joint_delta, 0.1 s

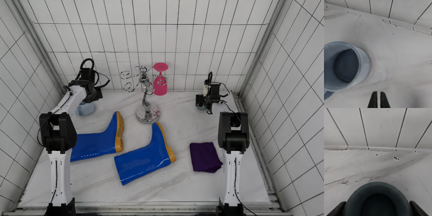R joints -1 136 101 -4 -4 -3, 635 -308 74, 78 5 -62, 6 -100 0, 75. L joints -2 136 126 -47 -10 -16, 593 319 128, 54 16 -83, 30 -95 1, 2. Camera -136 -57 886, 65 0 -76, 0 -100 0

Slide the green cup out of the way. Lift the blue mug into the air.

R491483497500475485485 L556451408539583632520
